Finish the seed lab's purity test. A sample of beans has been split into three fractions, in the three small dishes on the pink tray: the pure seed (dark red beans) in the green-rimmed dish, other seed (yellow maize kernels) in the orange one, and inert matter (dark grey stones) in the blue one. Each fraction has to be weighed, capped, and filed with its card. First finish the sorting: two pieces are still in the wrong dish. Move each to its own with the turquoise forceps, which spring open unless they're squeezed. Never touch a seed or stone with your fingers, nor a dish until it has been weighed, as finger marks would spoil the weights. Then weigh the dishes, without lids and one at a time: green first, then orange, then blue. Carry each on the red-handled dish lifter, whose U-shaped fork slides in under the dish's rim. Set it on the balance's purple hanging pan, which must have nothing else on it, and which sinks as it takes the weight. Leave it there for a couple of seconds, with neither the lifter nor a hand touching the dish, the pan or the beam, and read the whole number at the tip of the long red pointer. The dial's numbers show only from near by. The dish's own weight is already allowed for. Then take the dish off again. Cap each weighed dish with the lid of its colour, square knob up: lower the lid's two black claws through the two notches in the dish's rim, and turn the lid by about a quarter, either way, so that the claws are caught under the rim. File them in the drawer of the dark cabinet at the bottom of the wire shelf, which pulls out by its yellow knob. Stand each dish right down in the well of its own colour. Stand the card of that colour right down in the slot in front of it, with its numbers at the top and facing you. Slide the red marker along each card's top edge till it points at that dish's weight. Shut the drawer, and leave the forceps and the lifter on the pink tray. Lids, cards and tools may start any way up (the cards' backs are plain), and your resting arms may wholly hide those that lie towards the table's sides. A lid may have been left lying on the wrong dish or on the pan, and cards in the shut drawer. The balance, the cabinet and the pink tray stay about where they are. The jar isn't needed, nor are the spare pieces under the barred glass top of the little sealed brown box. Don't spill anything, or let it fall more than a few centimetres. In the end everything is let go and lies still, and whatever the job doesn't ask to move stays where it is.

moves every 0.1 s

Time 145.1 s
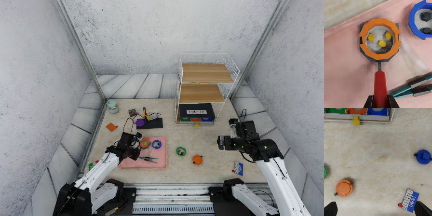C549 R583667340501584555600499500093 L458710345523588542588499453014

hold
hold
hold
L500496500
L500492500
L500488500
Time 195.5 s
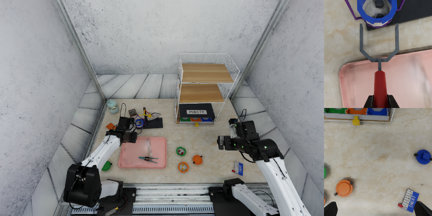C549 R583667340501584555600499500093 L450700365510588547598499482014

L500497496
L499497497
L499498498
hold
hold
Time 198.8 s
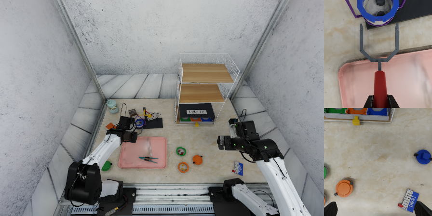C549 R583667340501584555600499500093 L450701365509588546598499482014

L501494513
L501494510
L500494509
L500495507
L500497504
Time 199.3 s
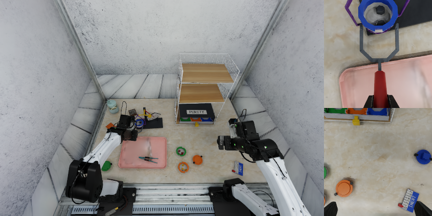C549 R583667340501584555600499500093 L450699368510588547598499482014

hold
hold
hold
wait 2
L500498505
L500496511
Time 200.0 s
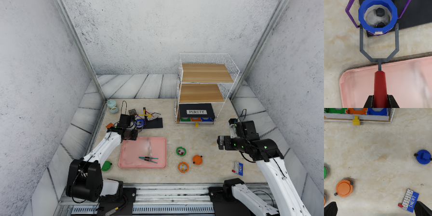C549 R583667340501584555600499500093 L451699369510587548598499482014

L501497515
L501499515
L501501513
L501502512
L501502511
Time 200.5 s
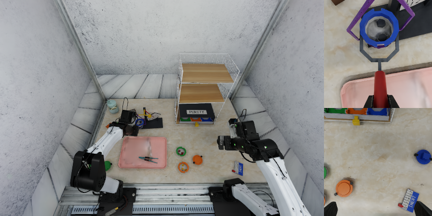C549 R583667340501584555600499500093 L451698375509588547598499482014

L501501507
L501501506
L501501507
L501502508
L501503509
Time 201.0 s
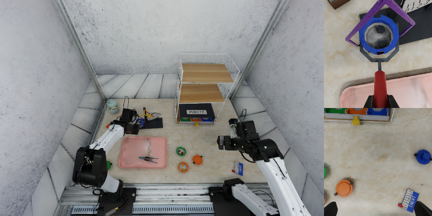C549 R583667340501584555600499500093 L452699378509588547598499482014

L501502506
L500501503
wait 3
L500498503
L500495505
L501496504
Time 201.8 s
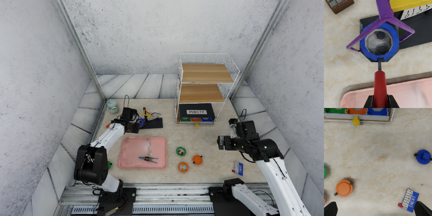C549 R583667340501584555600499500093 L452698381510587548598499482014

hold
L500498497
L500493497
L500487497
L500483497
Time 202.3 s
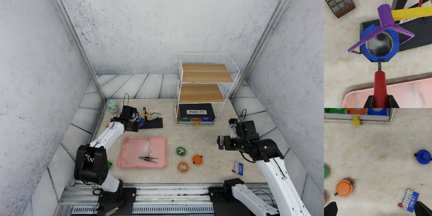C549 R583667340501584555600499500093 L452695381510587548598499482014

L500481495
L499481493
L498487482
L496492472
L495494465
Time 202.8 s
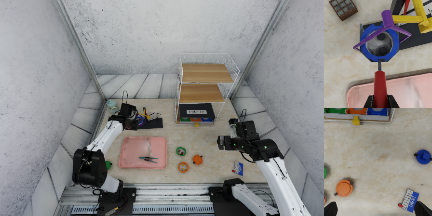C549 R583667340501584555600499500093 L452689379510587549598499482014

L494499461
L496504471497500501490
L497506473497500501490
L497506476497500501490
L496505473
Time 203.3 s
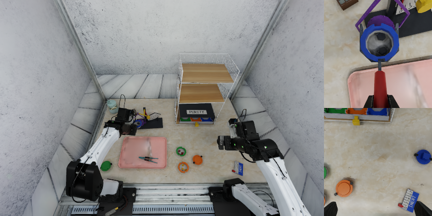C549 R583667340501584555600499500093 L450688370510587549598499482014

L497503479
L497504481
L498506482
L497507481
L498505481
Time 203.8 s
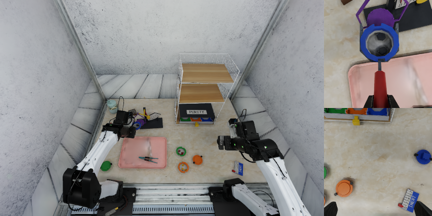C549 R583667340501584555600499500093 L450688366510587549598499482014

L497505482
L497505482
L498506484
L499506487
L499506490
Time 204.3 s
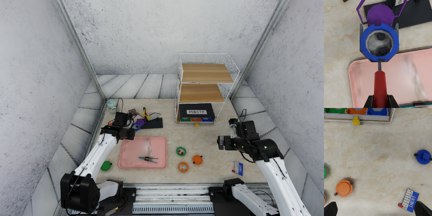C549 R583667340501584555600499500093 L449687363510587549598499482014

L498506491
L499506491
L499506491
L499505492
L499503495
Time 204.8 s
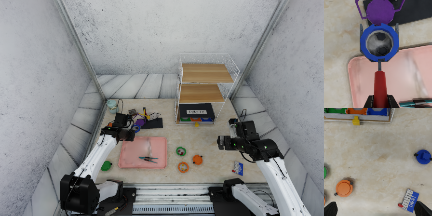C549 R583667340501584555600499500093 L449689361509588547598499482014

L499501498
hold
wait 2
L515499497
L529498494
L531498494
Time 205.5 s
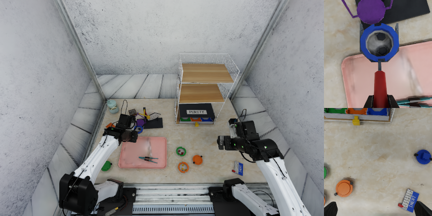C549 R583667340501584555600499500093 L455689359510588547598500478014

L531500495500496499490
L531501496500493499490
L528502498500493500490
L532503498501493500490
L532502500502492500490
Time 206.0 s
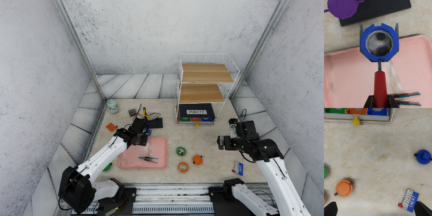C549 R583667340501584555600499500093 L468691355510589545598500479014

L530499502502492500490
L533498504503492499490
L535497505504491498490
L533498504504493499490
L535499503504493498490
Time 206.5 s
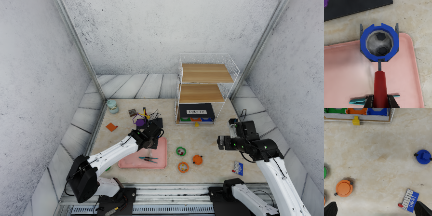C549 R583667340501584555600499500093 L482694351508589545598501481014

L537499504504492499490
L534498504504493499490
L536500503503493499490
L536501502503492499490
L533502502503493499490
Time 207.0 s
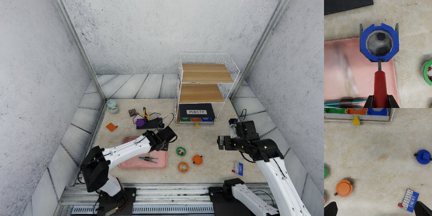C549 R583667340501584555600499500093 L497696349507589546599500484014

L534505500503494500490
L533507500503493500490
L531505501503494500490
L526511502503495501490
L519515504503495501490
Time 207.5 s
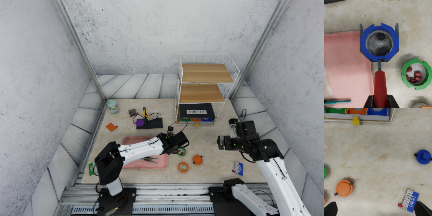C549 R583667340501584555600499500093 L510700347506588546599500487014

L517517504503495501490
L513512505503496500490
L509510506503497500490
L506508508504497500490
L503511507503498501490
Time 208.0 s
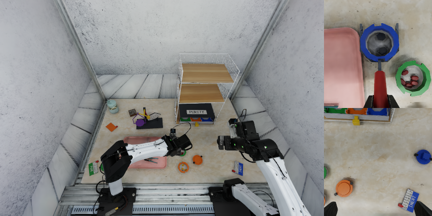C549 R583667340501584555600499500093 L514705347506588547599499489014

L501512505503498502490
L498514504502498503490
L497515503502498503490
L497514503502498503490
L497515503502499503490
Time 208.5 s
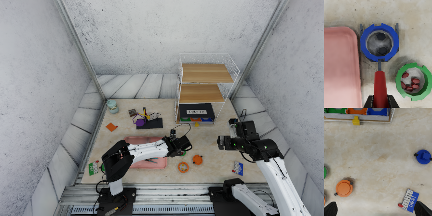C549 R583667340501584555600499500093 L514707347507588548599498489014

L498515503502499503490
L498513503501499504490
L498511503501499504490
L497508503501499504490
L497507503502499503490
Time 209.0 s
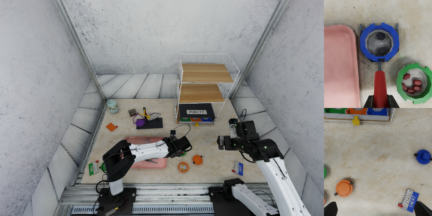C549 R583667340501584555600499500093 L514709347507588548599498489014

L497507503502499503490
L497507503501499504490
L497507502501499504490
L497504501500499503490
hold
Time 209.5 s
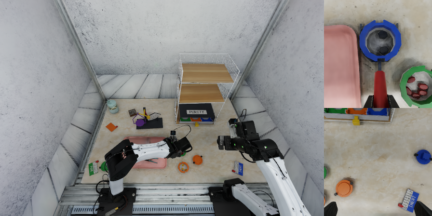C549 R583667340501584555600499500093 L513711348504587549599501490014

L499498500
hold
hold
L501498500
L502498500
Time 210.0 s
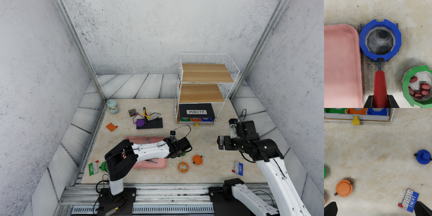C549 R583667340501584555600499500093 L513711348503587548600502490014

L502498501
L502498501
hold
hold
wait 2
L503497500
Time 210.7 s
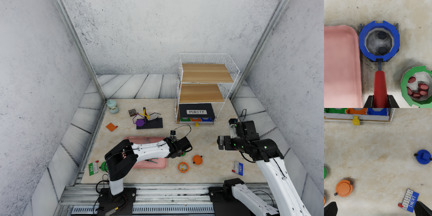C549 R583667340501584555600499500093 L513711348503587549600501491014

L506494501
L506489502
L503487502
L500491508500499501490
L499495515499498501490
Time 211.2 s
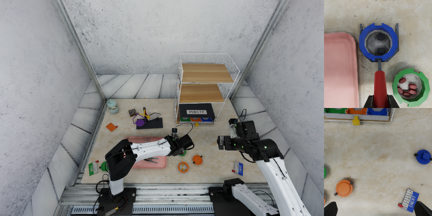C549 R583667340501584555600499500093 L516706349505587549600500491014

L500500521499497501490
L498503523499497501490
L498504519
L499506513499500501490
L501507509
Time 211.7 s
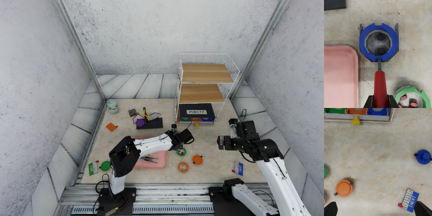C549 R583667340501584555600499500093 L516706357502587550600501495014

L501508508499500501490
L502509506
L503509505
L502509504
L501508503
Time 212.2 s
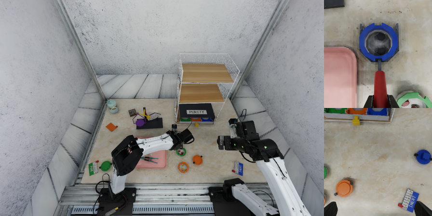C549 R583667340501584555600499500093 L516709358501587549600502496014

L500508503
L499508502
L497508501
L497508500
L497507500
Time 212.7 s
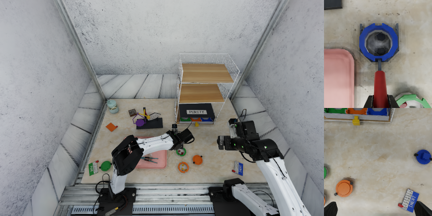C549 R583667340501584555600499500093 L517709358502587550600500496014

L497507500
L497506499
L498504499
L499502498
hold
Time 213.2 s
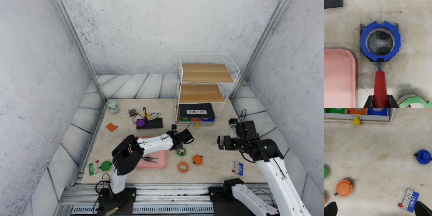C549 R583667340501584555600499500093 L516710359501587549600502496014

hold
hold
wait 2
L500502500
L500504500
L499504493
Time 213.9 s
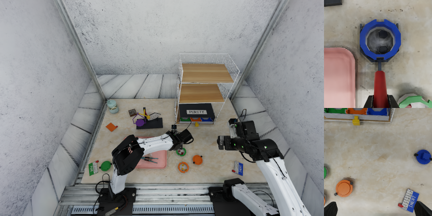C549 R583667340501584555600499500093 L516711358501587549600502495014

L498502487
L498500481
L500494479
L500492474
L499492473
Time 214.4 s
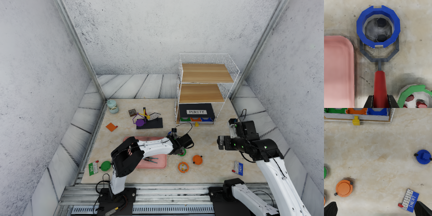C549 R583667340501584555600499500093 L516713353501587549600502495014

L498492474
L497491475
L496484479
L496477482
L490462488
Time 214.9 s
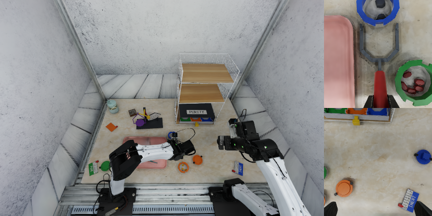C549 R583667340501584555600499500093 L515712344500588547600503494014

L486448492502498498490
L465448495503498497490
L444456496503498496490
L425475494502498499490
L417490494
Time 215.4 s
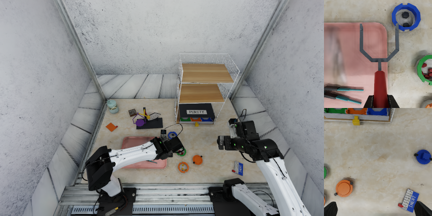C549 R583667340501584555600499500093 L496699342501587549600500497014

L422498493500500501490
L427499492
L429500493501502499490
L432501494501503499490
L436508495501504500490
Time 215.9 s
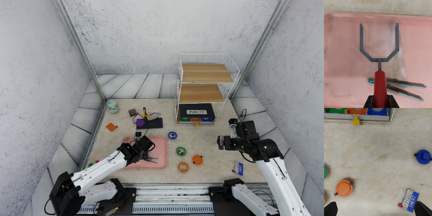C549 R583667340501584555600499500093 L462701339498587548600500504014

L440514494501506500490
L463525496500508500490
L485530499501509499490
L505522504503511498490
L509512508505507497490
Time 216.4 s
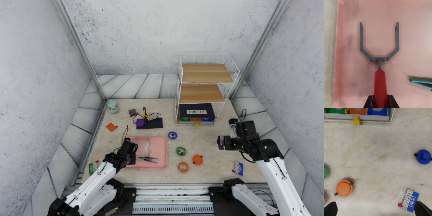C549 R583667340501584555600499500093 L447712336497589546600502502014

L509503509505505497490
L507502505503503498490
L505502502502502498490
L504501501
L502501500
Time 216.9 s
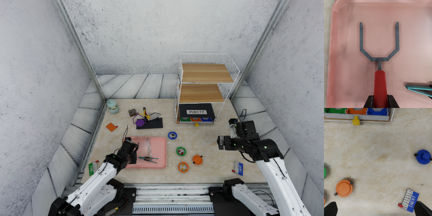C549 R583667340501584555600499500093 L449713338500587550600500500014

L503501499
L503501499500502499523
L503501498499501499523
L501501499499501499518
L501498501
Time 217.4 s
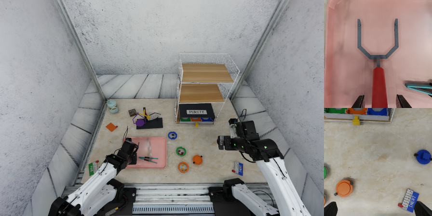C549 R583667340501584555600499500093 L449714338501587549600499499036

L500497502
L500497502
L500497502
L500497502
L500497502
L500497502
L500497502
L500497502
L500497502
L500498502
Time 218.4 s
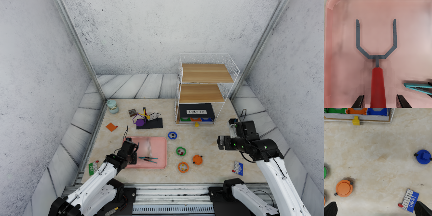C549 R583667340501584555600499500093 L449713338502587549600499498036

hold
hold
hold
R494498514500500500463 L500494500
R489495528501500500463 L500489500
R489494529502501500481 L500490500
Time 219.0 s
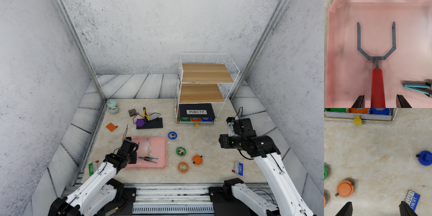C549 R581668343500585552600499501057 L450711338502587549600499498036

R489500534504502500500 L499492499
R489509534506503501500 L499494497
R488514537507503501500 L499492497
R487522538506503500500 L494480497
R487523540506503500500 L488470497497500501500
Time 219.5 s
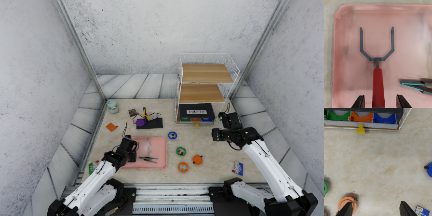C549 R577675355501585553600498500057 L449706339501587549600499499036

R487522540507503500500 L484461496496500501500
R491512530506503501500 L490475494495501501500
R491513531507502501500 L485485489492503501500
R490516533507502501500 L478491486489503501500
R488523535506502500500 L472484489490502501500
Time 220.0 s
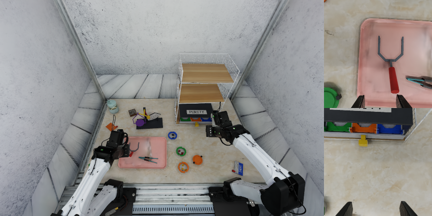C549 R573683366502583556600499499057 L440692340498588547600500504036

R486527537505502500500 L474481491491505500500
R486525538507503500500 L476484491490507500500
R487524539507503501500 L475487490489508499500
R487525539507503501500 L477495491490508499500
R487525539507503501500 L478503491492508498500
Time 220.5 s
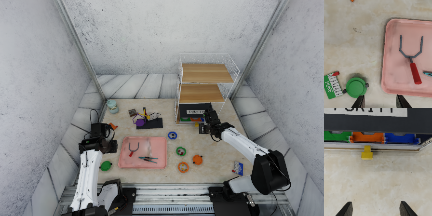C549 R568695379503582558600498498057 L425685339496592538600502507036

R487524537507502501500 L481510492493508498500
R490516528506502501500 L489507494495508498500
R493514523506502501500 L499503498498508498500
R495511520506502501500 L505501500499507498500
R495513518505502500500 L507501500500505497500
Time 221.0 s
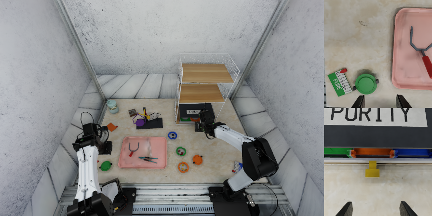C549 R565703388503579561600499497057 L420687337497594533600502502036

R496515514503501500500 L506501500500503497500
R497513512 L506501500500502497500
R498511510 L506501500500502497500
R498510508 L505501500
R498510508 L503501499
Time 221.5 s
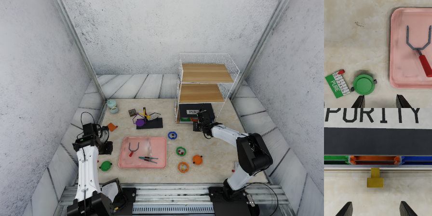C549 R563707392503578562600499497057 L421687337500594533600500500036

R499510508 L502501499
R499510508
R499506506
R499503505
R500501504
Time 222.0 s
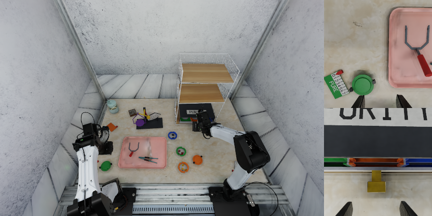C549 R563710393503578562600499497057 L421687337501594533600499499036

R500501504
R500501503
R500502503
R500502503
R501501502
